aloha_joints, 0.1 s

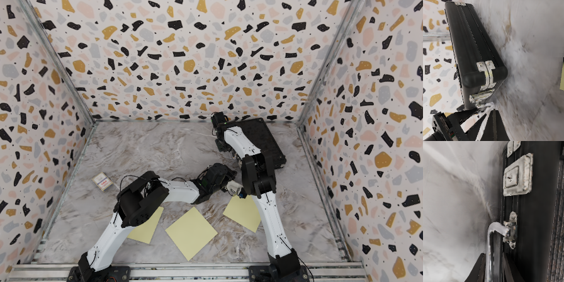R joints 20 147 131 -56 21 -2, 552 -168 36, 39 -23 -89, 24 -91 35, 18. L joints -54 136 84 25 -7 86, 394 -179 46, 64 -63 -44, -33 29 -90, 0. Camera -125 -54 887, 64 -2 -77, -1 -100 2
[-0.936, 2.366, 1.461, 0.442, -0.125, 1.503, 0.00, 0.347, 2.573, 2.286, -0.975, 0.362, -0.039, 0.17]

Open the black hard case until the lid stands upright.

[-0.942, 2.398, 1.507, 0.419, -0.141, 1.487, 0.00, 0.335, 2.567, 2.241, -0.934, 0.371, -0.042, 0.17]
